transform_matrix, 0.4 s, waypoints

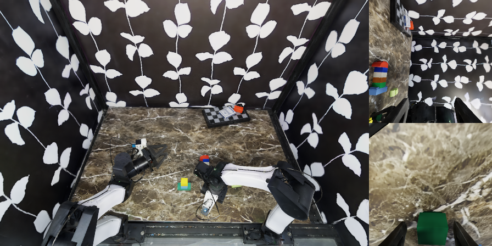R 156 -91 23, -1 -2 -100, 47 88 -2, 60. L 280 132 215, 58 -82 -2, 2 0 100, 60. Camera -125 52 898, 64 -1 -77, 0 -100 1
right matrix: -0.880 0.474 -0.007 0.156 0.475 0.880 -0.015 -0.091 -0.001 -0.017 -1.000 0.023; gripper: 0.060
left matrix: 0.815 0.023 0.579 0.280 0.579 -0.004 -0.815 0.132 -0.016 1.000 -0.017 0.215; gripper: 0.060

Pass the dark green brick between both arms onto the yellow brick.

right matrix: -0.875 0.484 -0.003 0.158 0.484 0.875 -0.010 -0.089 -0.002 -0.010 -1.000 0.023; gripper: 0.000
